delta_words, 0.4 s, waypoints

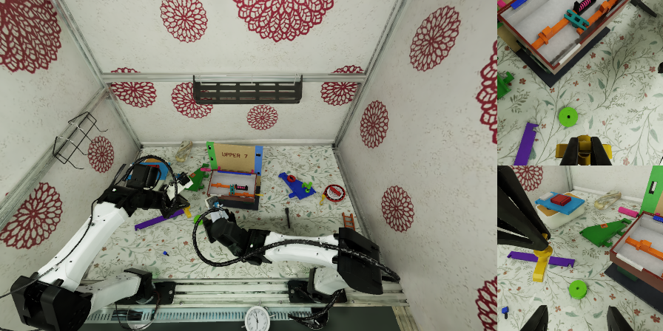R -137 674 335, -59 38 71, 80 12 59, 45. L -232 667 378, 55 77 33, 58 -7 -81, 10. Camera 879, 0 77 64, 100 0 0

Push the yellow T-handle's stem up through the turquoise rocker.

R near 1 tipaway 0 open 1 L right 31 up 18 away 10 tipaway 4 ccw 2 tipright 7 close 10
